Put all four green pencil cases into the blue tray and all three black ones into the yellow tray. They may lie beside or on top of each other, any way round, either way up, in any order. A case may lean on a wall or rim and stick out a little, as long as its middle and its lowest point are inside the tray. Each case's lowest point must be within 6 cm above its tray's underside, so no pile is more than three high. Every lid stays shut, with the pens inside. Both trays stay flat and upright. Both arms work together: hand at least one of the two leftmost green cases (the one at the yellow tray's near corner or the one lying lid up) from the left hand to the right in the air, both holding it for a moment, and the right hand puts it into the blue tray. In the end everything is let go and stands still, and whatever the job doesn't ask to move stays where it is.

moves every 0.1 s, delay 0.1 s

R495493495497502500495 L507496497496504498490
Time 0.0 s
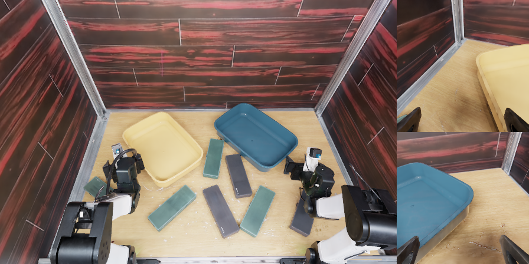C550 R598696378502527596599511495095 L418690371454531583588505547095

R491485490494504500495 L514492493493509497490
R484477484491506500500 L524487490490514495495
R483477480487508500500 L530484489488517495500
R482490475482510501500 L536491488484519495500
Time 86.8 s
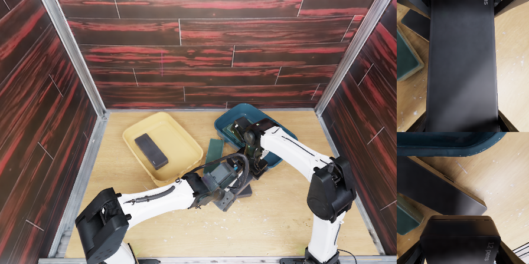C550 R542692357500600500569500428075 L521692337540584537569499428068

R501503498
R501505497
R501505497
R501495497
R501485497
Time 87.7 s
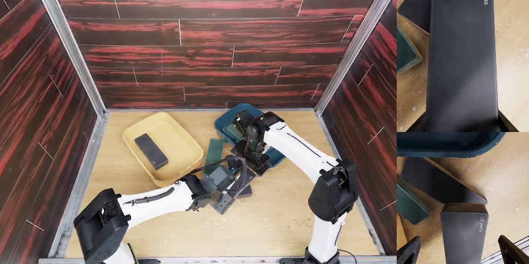C550 R542683358498600503569503427092 L518695335537586535569499428068

R544486493502497493500 L472479523503483496490
R547490493503495492500 L470483530502477498490
R547496494503494492500 L471486533501474499490
R546499496504494492500 L474486534501473499490
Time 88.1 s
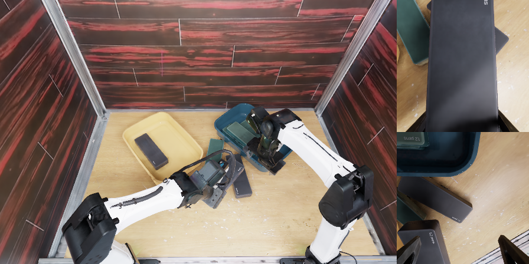C550 R554679357502600505568503427092 L509692340533585541579499439068

R545501499505493492500 L477482538502472499490
R544501502507493492500 L478483540502472499490
R536500504507493494500 L477485539502471500490
R530500505506494495500 L475486538501471500490
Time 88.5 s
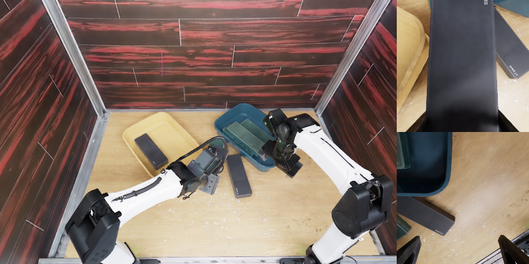C550 R568679356508599508570500429092 L502689351522585548592498461068

R517500506504494496500 L475486537501471500490
R509500505503495497500 L474486537501471500490
R504500504502496497500 L474487537502471500490
R504501503502497498500 L473488536502471501490
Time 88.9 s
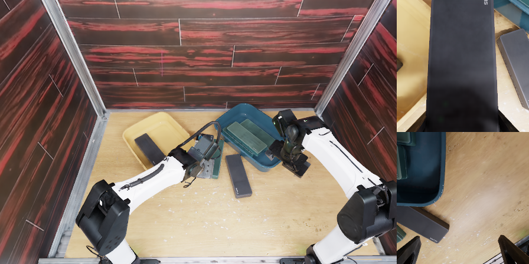C550 R573679357510599512572501431092 L496687363509585552599498486068

R503501502501498498500 L472491535501471501490
R503501502 L471493535501470501490
R502499501 L469497533501470502490
R502499501 L468500532501470502490
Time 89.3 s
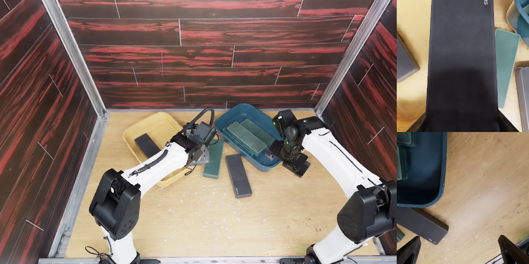C550 R574679357511599512573501432092 L490686374496585553599497513068

L468505530501471502490
L468507529501471503490
L468510527501471503490
L468511526501470503490
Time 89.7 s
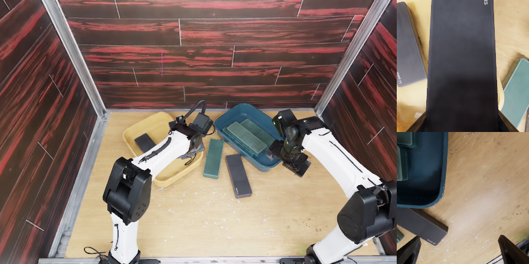C550 R574679357511598513574500433092 L482689385482585549592498539068

L471510520501474503490
L475507515501478503490
L481510506501485503490
L487515502502490504490
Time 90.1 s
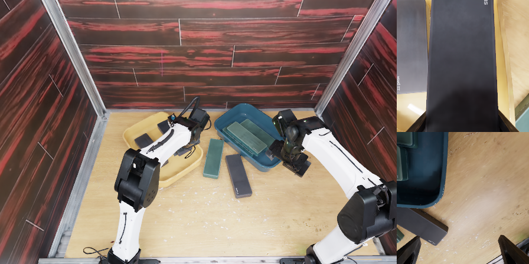C550 R574679357511598513574500433092 L476695392472586543581498558068

L490524500501494504490
L492533500501496504490
L493527501501496504490
L494524502502497503490
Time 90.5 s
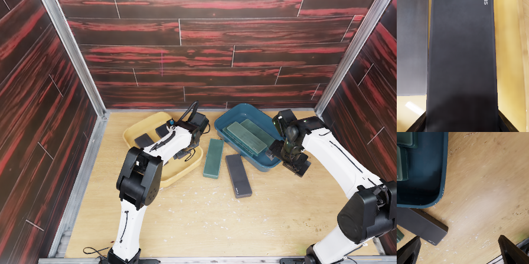C550 R574679357511598513574500433092 L475702391469586541579499561068

L495519504503497503490
L494518503503497503490
L494516503502497503490
L493514502502497504490
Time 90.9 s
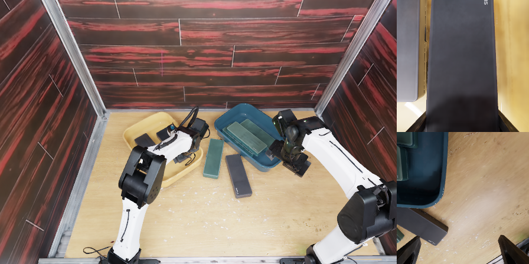C550 R574679357511598513574500433092 L475709391470586541579498562068

L493512501502497504490
L493511501502497504490
L493511500501497504490
L493509500501497504490
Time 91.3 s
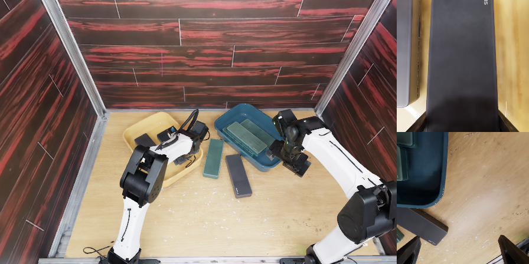C550 R574679357511598513574500433092 L475712392470586542579497562068

L492509499501497504490
L492510499501497504490
L492509499500497504490
L492506499500497504490
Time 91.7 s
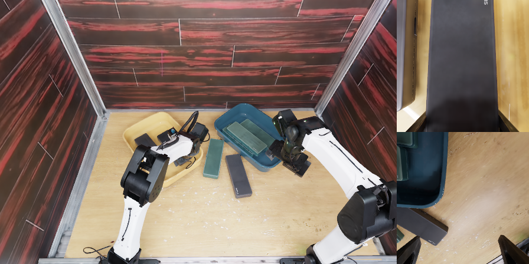C550 R574679357511598513574500433092 L475715392470586542578497562068

L492505498500498504490
L493504498500498504490
L493504497499498504490
L493504497499498504490
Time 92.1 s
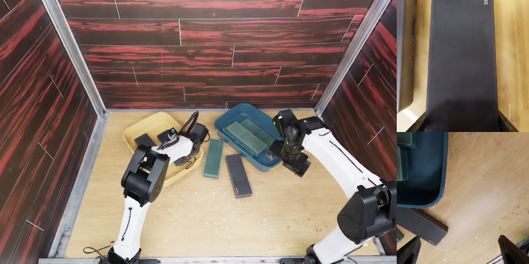C550 R574679357511598513574500433092 L475715392470585543578496562068

L493504497499498504490
L494503497499498503490
L496502497
L497501497
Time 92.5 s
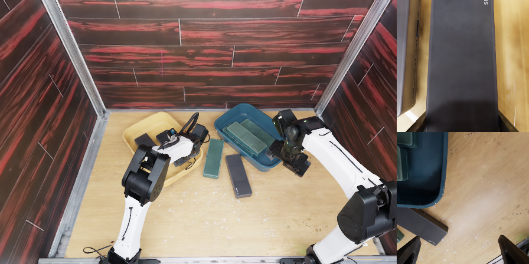C550 R574679357511598513574500433092 L474716392467584543578498563068

L498500498
hold
hold
hold
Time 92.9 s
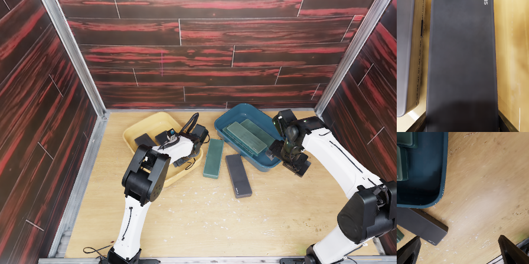C550 R574679357511598513574500433092 L473716392466584542577500564068

hold
hold
L501500500500500499514
L501500500500500499509
L501500500500500499506
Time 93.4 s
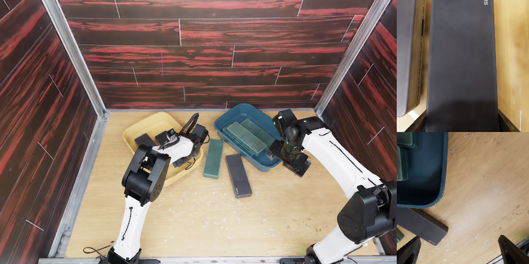C550 R574679357511598513574500433092 L473716392465584542577500564075

hold
hold
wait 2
R511501500501499499500 L501489500
R521501500503499498500 L501478500
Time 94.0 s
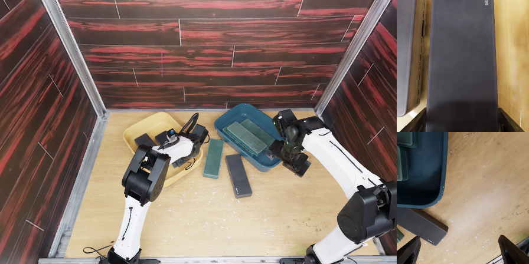C550 R574679357511599513574500433092 L473716392465584542577500564077

R534502500505498496500 L501464500500501500500
R539500504507496495500 L502449503502502499500
R535499507507495495500 L503439504504505499500
R529499510507494495500 L503433502504507499500
